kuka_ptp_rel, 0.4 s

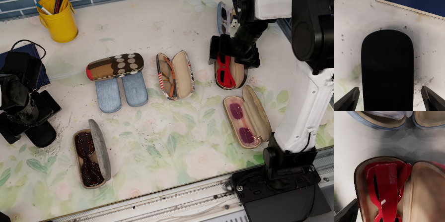R joints -6 107 64 -37 -9 14, 359 -317 23, 19 16 -97, -32 -92 -21, 89. L joints -19 94 48 -31 -14 -47, 298 243 28, 29 16 -94, 49 -87 0, 89. Camera -143 -11 694, 50 -12 -86, -25 -97 -1

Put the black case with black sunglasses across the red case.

R: PTP_REL {A1 0.11, A2 0.13, A3 0.21, A4 -0.41, A5 0.00, A6 -0.09}
L: PTP_REL {A1 0.00, A2 0.00, A3 0.00, A4 -0.05, A5 0.00, A6 0.00}
L: GRIP(88.8)
